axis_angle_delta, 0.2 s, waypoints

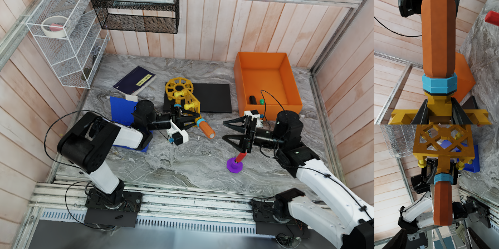R 198 -77 239, 25 95 -17, -26 -11 -96, 66. L 266 25 195, 17 -98 1, -32 -6 -95, 22. Camera -186 33 894, 52 3 -85, 7 -100 1

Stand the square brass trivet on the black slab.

right position: 0.0 0.0 0.2; rotation: 0.21 -0.88 -0.44 0.5; gripper: 6.6
left position: -0.2 -0.2 2.0; rotation: -0.38 -0.91 -0.17 5.1; gripper: 0.0
